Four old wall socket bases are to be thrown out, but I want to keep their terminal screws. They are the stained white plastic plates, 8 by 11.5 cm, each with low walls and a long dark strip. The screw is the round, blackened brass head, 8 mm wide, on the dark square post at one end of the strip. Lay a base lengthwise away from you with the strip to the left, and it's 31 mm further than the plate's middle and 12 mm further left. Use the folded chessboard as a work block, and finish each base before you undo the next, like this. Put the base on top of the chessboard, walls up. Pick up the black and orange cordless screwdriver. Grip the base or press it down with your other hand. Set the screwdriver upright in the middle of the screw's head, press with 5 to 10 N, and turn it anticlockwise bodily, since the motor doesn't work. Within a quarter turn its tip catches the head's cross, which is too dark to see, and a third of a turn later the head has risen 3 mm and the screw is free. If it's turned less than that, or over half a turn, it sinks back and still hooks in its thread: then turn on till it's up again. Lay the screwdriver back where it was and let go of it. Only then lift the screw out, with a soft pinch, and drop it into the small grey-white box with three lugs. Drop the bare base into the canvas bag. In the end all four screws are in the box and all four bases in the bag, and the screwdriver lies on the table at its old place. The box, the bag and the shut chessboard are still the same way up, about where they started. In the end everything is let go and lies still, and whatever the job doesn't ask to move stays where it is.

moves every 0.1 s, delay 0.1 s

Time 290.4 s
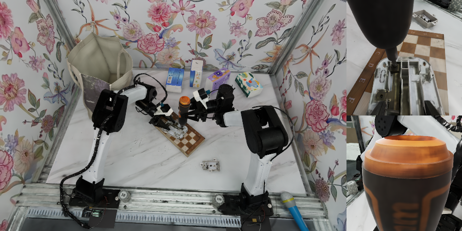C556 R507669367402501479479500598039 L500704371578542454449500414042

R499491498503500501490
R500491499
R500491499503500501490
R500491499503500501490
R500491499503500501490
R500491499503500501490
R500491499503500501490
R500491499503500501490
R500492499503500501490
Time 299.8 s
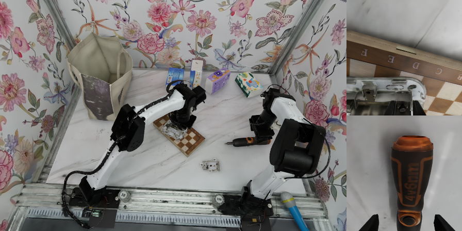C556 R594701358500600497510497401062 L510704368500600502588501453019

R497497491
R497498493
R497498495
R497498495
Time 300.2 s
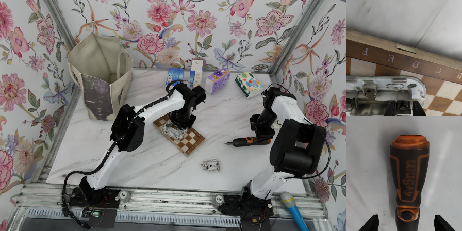C556 R594700357499600495510496401062 L510704368500600502588501453019

R498498496
R498499496
R498502496
R498503497
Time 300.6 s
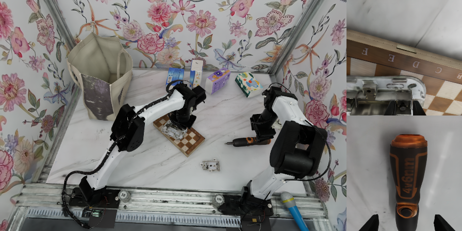C556 R593699357499600497510497401062 L510704368500600502588501453019

R498503497
R498502499
R499502499
hold
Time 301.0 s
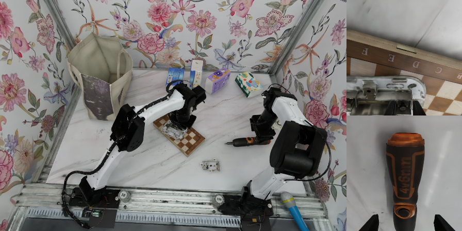C556 R593699356499600496510496401062 L510704368500600502588501453019

hold
hold
hold
R498493499504486499500 L499500501
R496486498508473499500
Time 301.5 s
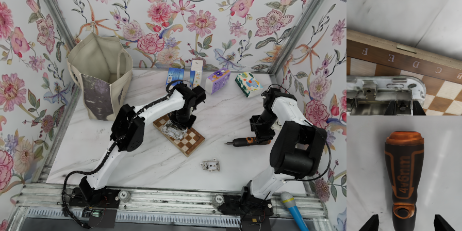C556 R593699356499600495511495401062 L510704368500600502588501453019

R492472492515461496507 L499500501499501500488
R490461490521454494507 L500500500499501500488
R489457487523454491500 L500500500499501500494
R489456489524456489500
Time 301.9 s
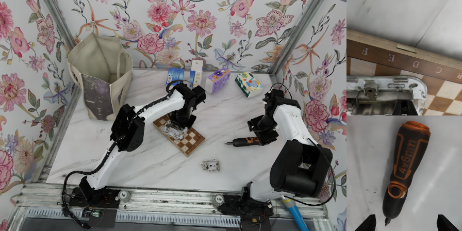C556 R589691351502599510542508410068 L510704368500600502588501453006

R492468493518465489500
R494477497513473491500
R497490502507483494500 L501496501500500499500
R499497504503489496500 L501493501
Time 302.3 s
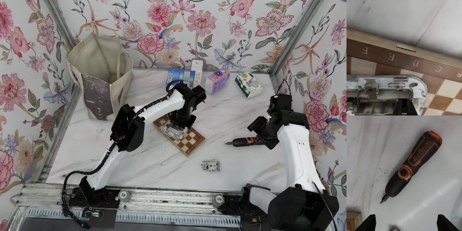C556 R586679346506595531570518431068 L510704368500600502588501452006

R500500506502494498500 L501490501502500498500
R500500507502496499500 L501486502503500497500
R500499507502497499500 L501483502503500496500
R500499507502497499500 L501478502504500495500
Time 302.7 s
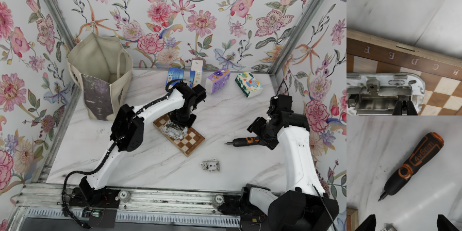C556 R586679346506595531573517434068 L511701368501600503588500452006

R501499507502498499500 L501482501503500496500
R501499506 L500488501502499497500
R501500505 L500494501
R500500503 L500497501
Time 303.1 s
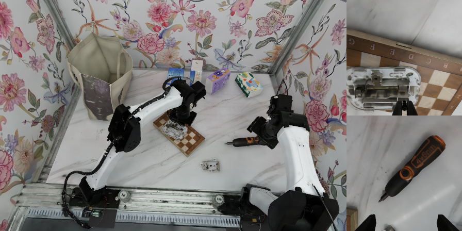C556 R586679347506594532574517435068 L511697369504600505587499452006

L500497501
L500497501
L500498501
L500498501
L500498501
L499498501
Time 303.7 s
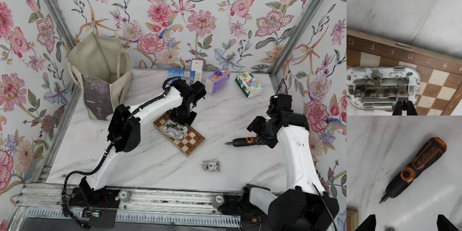C556 R586679348506594533575517436068 L511697369504600505587499452006

hold
hold
L501502501
L501502501
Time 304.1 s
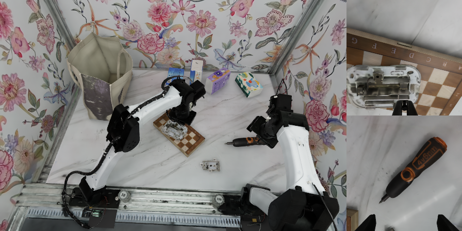C556 R586679348506594533575517436068 L511696369505600505588498452006

hold
L510502494502503500500
L518503487504506499500
L532504469505512499500
L544503451505517499500
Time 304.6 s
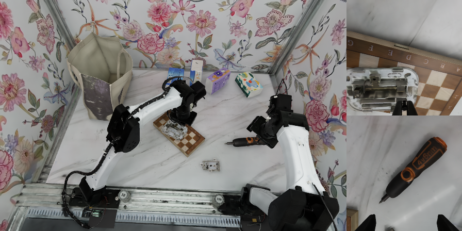C556 R586679348506594533575517436068 L513698367505600506587498450006

L553501441506520498500
L554500438506521498500
L554501442507520496500
L555502445508519495500
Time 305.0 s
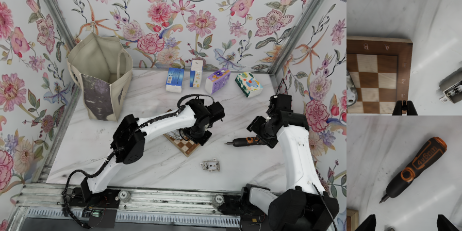C556 R586679348506594533575517436068 L530699343510599508571498430006

L550509454507516495500
L546517462506513496500
L529529478504508500500
L512540490502504504500
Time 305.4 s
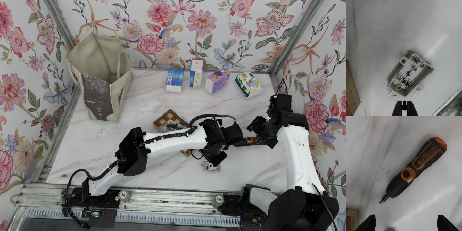C556 R586679348506594533575517436068 L543699326518598509558497419006

L502533500502501505500
L499525502502500504500
L501519503502500503500
L501518502501500503500
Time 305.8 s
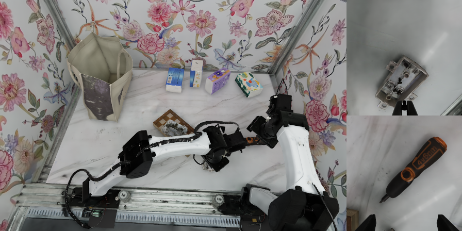C556 R586679348506594533575517436068 L544703326517598510558498418006

L500516502501500503500
L500516501501500504500
L499515501501500504500
L500511500
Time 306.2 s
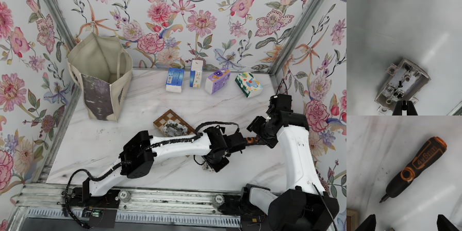C556 R586679348506594533575517436068 L543706327515598511558500419006

L501503500
L502496500
L502494501
L502495500
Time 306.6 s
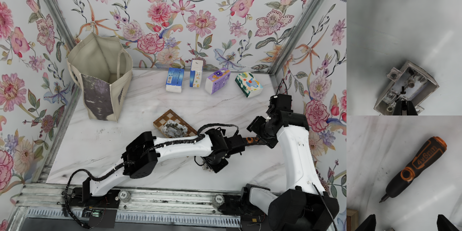C556 R586679348506594533575517436068 L543708327513598511558501419006

L501497500
L500498499
hold
hold
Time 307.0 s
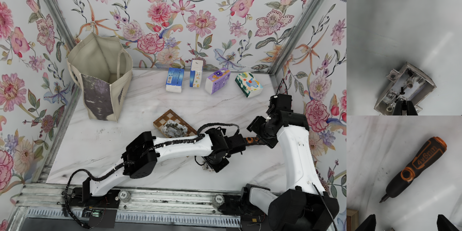C556 R586679348506594533575517436068 L544707327514598511558501419006

hold
L499506498
L499514497
L499513498
L500509498
L503503499500501498509
L502503499500501499509
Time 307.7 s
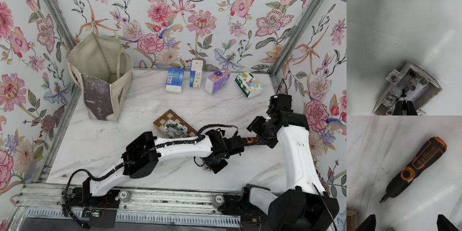C556 R586679348506594533575517436068 L543710327513599511558502419007

L501503498500501499506
L500502498
L500501498
L501498498
